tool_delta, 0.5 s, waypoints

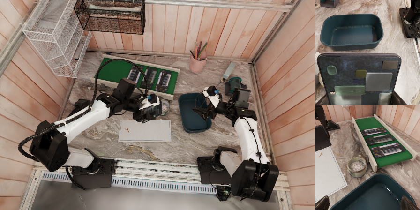R 200 750 406, -77 41 48, 53 2 84, 92. L -20 770 370, 78 63 5, 4 2 -100, 70. Camera 942, 0 89 46, 100 0 0

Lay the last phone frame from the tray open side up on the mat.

R485513481489488506501 L451518518497444498487
